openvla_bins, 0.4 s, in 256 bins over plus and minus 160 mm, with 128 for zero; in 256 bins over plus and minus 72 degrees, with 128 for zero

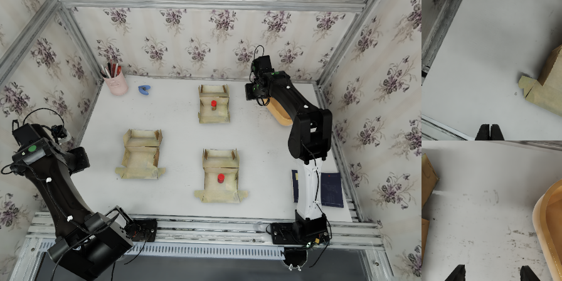R 188 -203 969, -6 -2 100, 99 -12 5, 44. L -426 77 713, -17 15 97, 91 -34 22, 0. Camera 832, 1 -51 -86

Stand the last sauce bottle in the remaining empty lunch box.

205 116 141 130 126 126 133 128 128 128 128 128 128 0
